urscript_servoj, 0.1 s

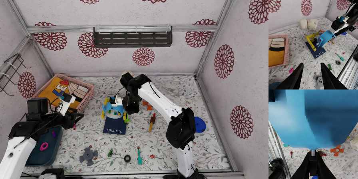R joints 36 115 114 -81 -9 -47, 313 -37 190, 3 21 -98, 100 -10 1, 14. L joints 0 54 55 -45 34 20, 260 212 259, 59 -56 -57, -62 -78 12, 45. Camera -136 -55 900, 65 -1 -76, -2 -100 0
servoj([0.6327, 2.0035, 1.9849, -1.4122, -0.1607, -0.8189]) # right
rq_move(214) # right
servoj([0.0006, 0.9507, 0.9560, -0.7862, 0.6004, 0.3460]) # left
rq_move(125) # left

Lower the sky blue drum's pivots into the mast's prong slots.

servoj([0.6354, 2.0072, 1.9925, -1.3860, -0.1644, -0.8150]) # right
rq_move(255) # right
rq_move(124) # left
